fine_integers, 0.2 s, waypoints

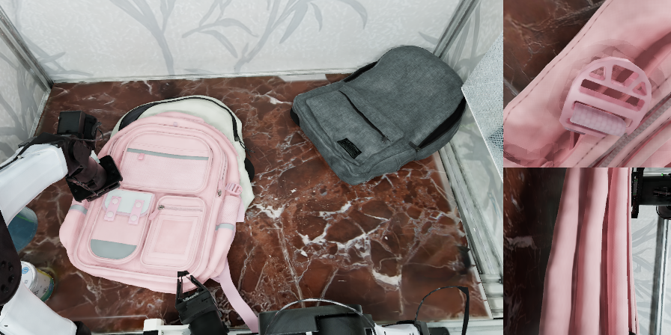R 142 114 65, 89 44 -12, 11 6 99, 42. L 361 315 53, 19 5 -98, 48 -87 5, 28. Camera -7 -26 789, 48 0 -87, -4 -100 -2
14175,11434,6491,10209,16477,14493,4231,36078,31451,5342,30258,7857,3063,2780

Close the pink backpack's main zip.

14177,11435,6508,10206,16476,14479,55,37990,32478,6442,30031,8547,7891,2763
